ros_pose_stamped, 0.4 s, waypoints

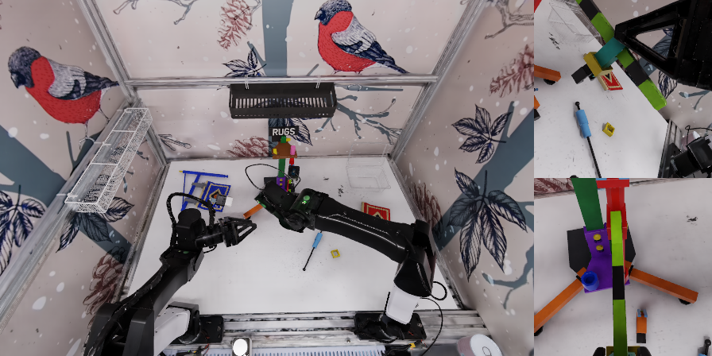R 329 -11 241, 78 -10 -62, -15 -99 -3, 16. L 247 116 213, 33 -94 -13, -65 -32 69, 44. Camera -126 65 876, 65 -1 -76, -2 -100 -1
right_pose: {position: {x: 0.3288, y: -0.0110, z: 0.2406}, orientation: {x: 0.898, y: -0.071, z: 0.434, w: 0.020}}
right_gripper: {position: 0.0158}
left_pose: {position: {x: 0.2475, y: 0.1162, z: 0.2126}, orientation: {x: 0.730, y: -0.172, z: 0.358, w: 0.556}}
left_gripper: {position: 0.0440}

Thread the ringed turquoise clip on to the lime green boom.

right_pose: {position: {x: 0.3474, y: -0.0059, z: 0.2374}, orientation: {x: 0.895, y: -0.076, z: 0.438, w: 0.024}}
right_gripper: {position: 0.0009}
left_pose: {position: {x: 0.2474, y: 0.1153, z: 0.2130}, orientation: {x: 0.729, y: -0.179, z: 0.358, w: 0.554}}
left_gripper: {position: 0.0452}
